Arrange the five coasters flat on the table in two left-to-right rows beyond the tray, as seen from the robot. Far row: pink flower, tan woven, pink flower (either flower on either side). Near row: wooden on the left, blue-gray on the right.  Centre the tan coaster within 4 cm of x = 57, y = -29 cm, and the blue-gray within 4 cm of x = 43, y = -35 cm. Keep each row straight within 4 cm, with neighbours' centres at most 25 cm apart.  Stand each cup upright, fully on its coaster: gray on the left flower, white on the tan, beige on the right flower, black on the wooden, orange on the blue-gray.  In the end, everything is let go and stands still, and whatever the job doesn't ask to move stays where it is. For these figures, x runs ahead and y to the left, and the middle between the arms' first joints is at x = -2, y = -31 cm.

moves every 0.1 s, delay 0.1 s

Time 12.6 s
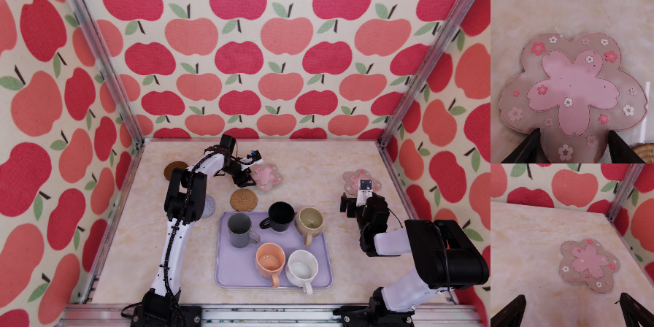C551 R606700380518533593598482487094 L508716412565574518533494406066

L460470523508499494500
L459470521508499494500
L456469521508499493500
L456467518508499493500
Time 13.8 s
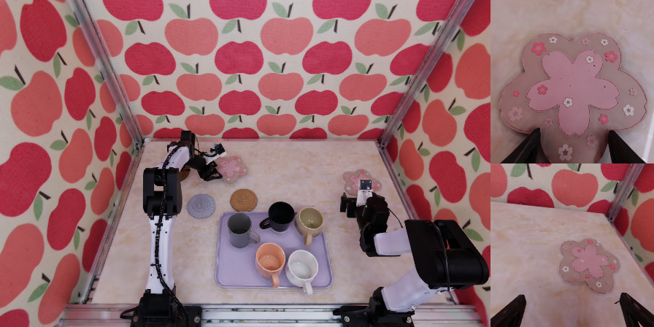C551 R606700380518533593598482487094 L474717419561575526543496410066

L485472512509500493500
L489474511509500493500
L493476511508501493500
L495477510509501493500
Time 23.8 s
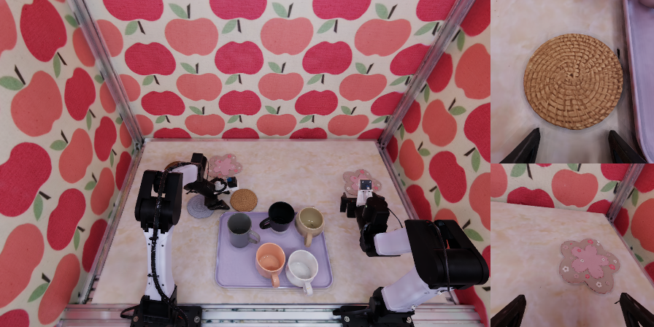C551 R606700380518533593598482487094 L487720384565576505507501400068

L505515501498499501500
L511514502499498501500
L514514504499494501500
L516512505499491501500
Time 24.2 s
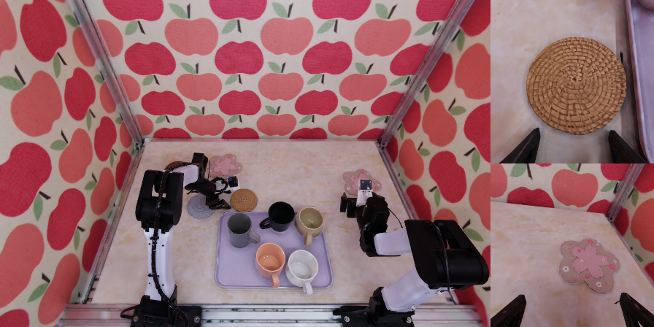C551 R606700380518533593598482487094 L490720384566575506508501400068

L516510505499484502500
L516508505499478503500
L517505505498473504500
L518503507498471504500
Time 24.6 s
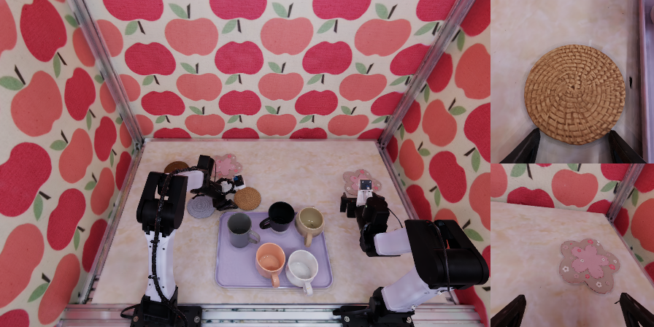C551 R606700380518533593598482487094 L496720385566574517524501403068

L517503510498469503500
L516504512498468502500
L514503514498467502500
L514503514498467502500
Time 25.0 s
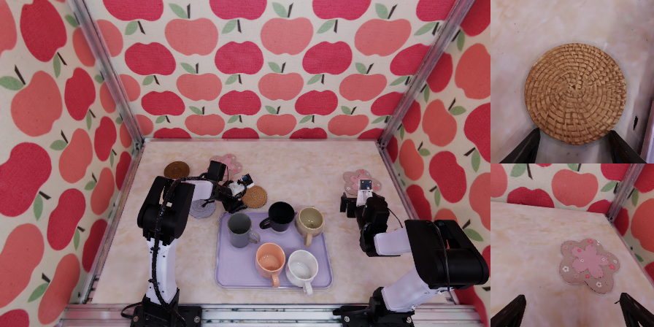C551 R606700380518533593598482487094 L503720385558575531548500412068

L513503515498467502500
L512501516498467502500
L510500517499467501500
L509500519499467501500
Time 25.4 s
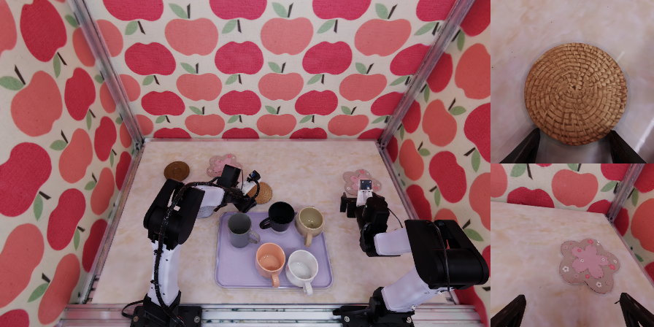C551 R606700380518533593598482487094 L510720388546577544570499428068

L509501523500467501500
L510501527501468500500
L509503529502468500500
L506505530503468500500
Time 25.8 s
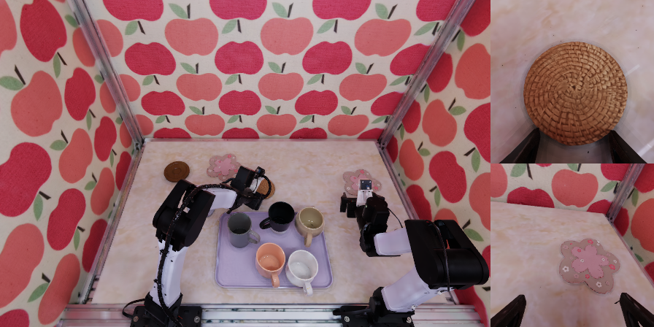C551 R606700380518533593598482487094 L515720393532578554586499449068

L504505530503468501500
L502507530503468501500
L499509531502468502500
L497509532502468502500
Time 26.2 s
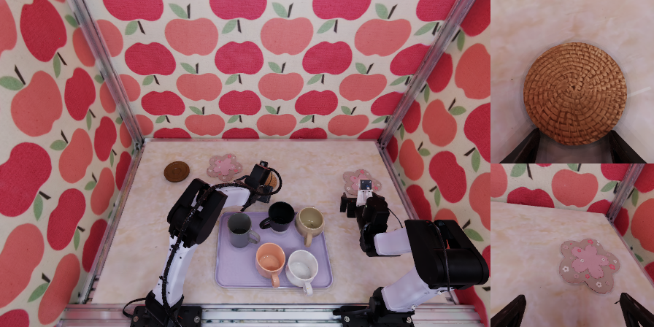C551 R606700380518533593598482487094 L520720400519576562596499471068

L494510531502472503500
L491510527501476503500
L489512521501480503500
L489512515500485503500
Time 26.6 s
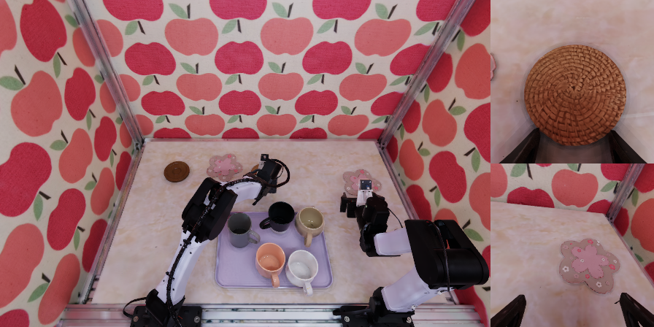C551 R606700380518533593598482487094 L522720410503574567600499496068

L490511512500489503500
L492510511500492503500
L493510511500493503500
L494509512501494502500
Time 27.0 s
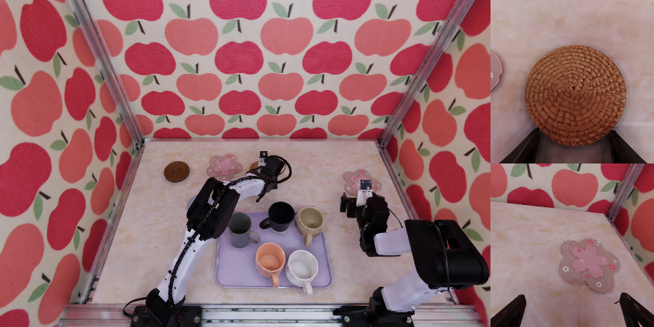C551 R606700380518533593598482487094 L521720413498574567600500503068

L494509512501494502500
L495508513501494502500
L495508511501495502500
L494507508501496502500
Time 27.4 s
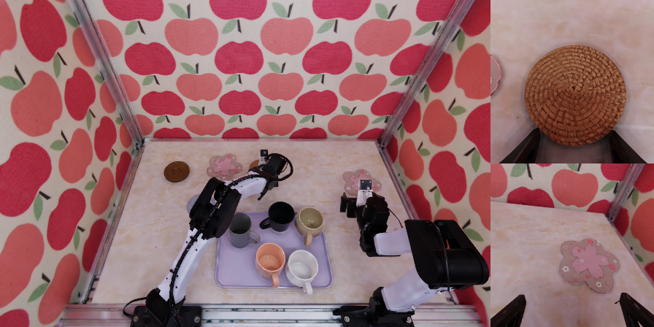C551 R606700380518533593598482487094 L522720415496574567600500506068

L493507505501497501500
L494507505501497502500
L500500500500500500500
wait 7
R501507499494498502500 L498486496499500501500
R502515499489495503500 L498472490
R502516499487494504500 L497465488498500502500
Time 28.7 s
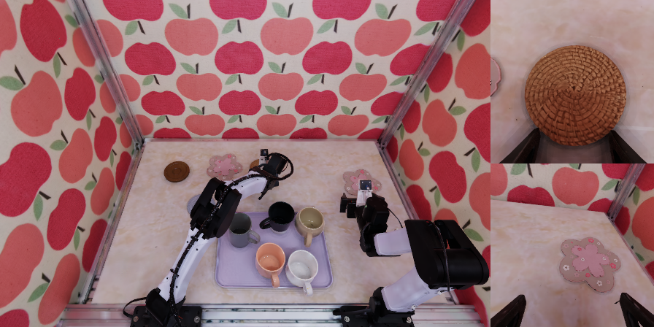C551 R606702380517536592598483488094 L522720415495574567600500507068

R507513503484493505500 L497451489500500500500
R510511504481491507500 L501437491504500498500
R508507504485492505500 L505438497507500496500
R508510501482491506494 L501440491509500495500
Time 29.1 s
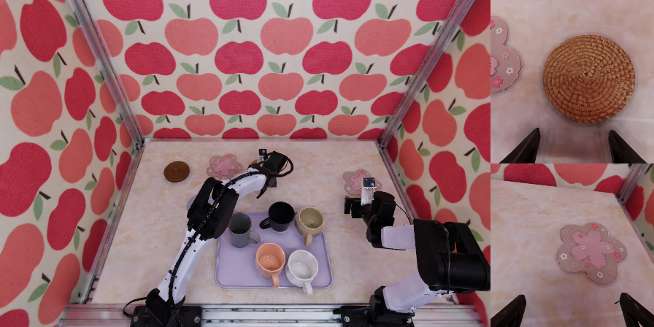C551 R611706381512549586599487494094 L519715411492578562600505507068

R508515499479490506494 L495447483509500496500
R513514502477489506494 L490470478507500498500
R516515502475489506500 L493484483507500498500
R506520495478490505500 L499486494508500497500
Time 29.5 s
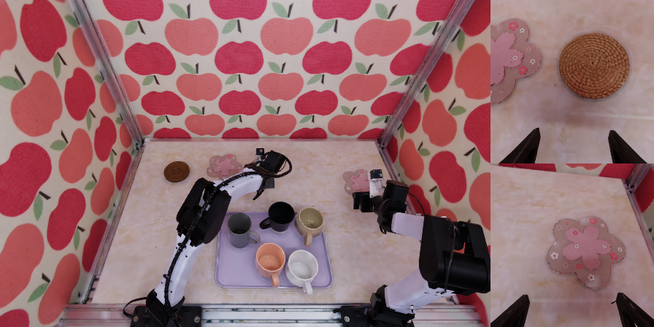C551 R618705385504564577600491502086 L515709402492579561600505506068

R504523491477489505500 L503483503509499497500
R506523491475488505500 L507473509510499496500
R513519497476489505500 L509469511511499495500
R513514498478490504500 L507470510510499496500
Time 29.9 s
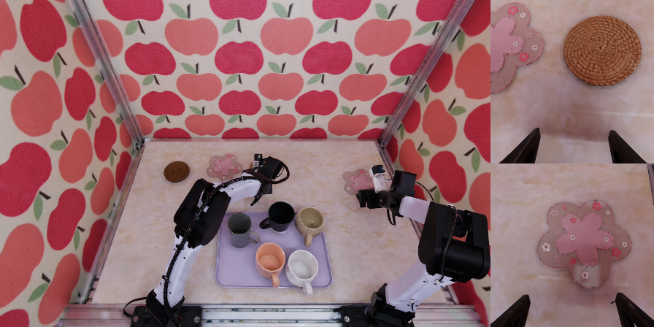C551 R623709387497577564599495510086 L514712400492579561600506506068

R506514492480490504500 L507471509510499496500
R498514488484492504500 L506474508508500497500
R497512488488494504500 L503480506506500498500
R498509491490495504500 L500491503503500499500
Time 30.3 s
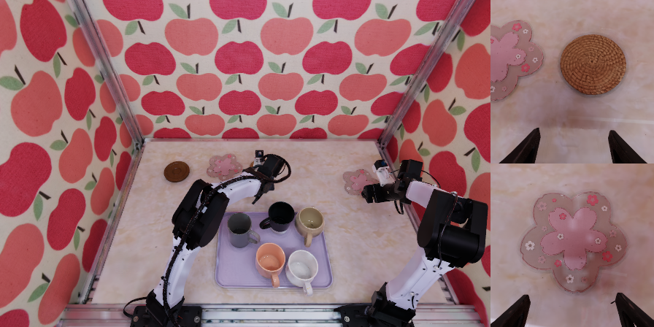C551 R626711388493584553599498517086 L516705403494574567600501507068

R501506497493496503500
R503504500494497503500 L499504499
R502504499494497503500 L499504499
R502504500494497503500 L499503499
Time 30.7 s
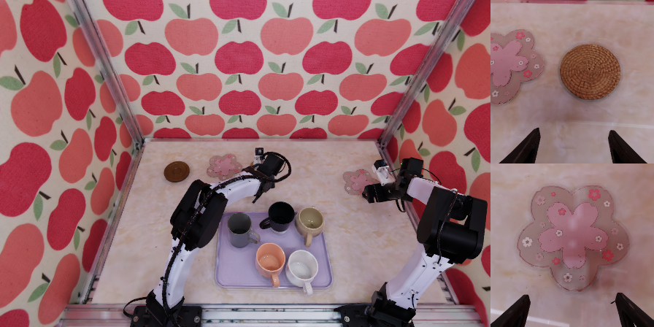C551 R628712389492586550598498519086 L516704403495573568600501507068

R501504498495498503500 L499503499
R498504496496498503500 L499503499
R497505493496498503500 L499503499
R497504494496498503500 L499503499
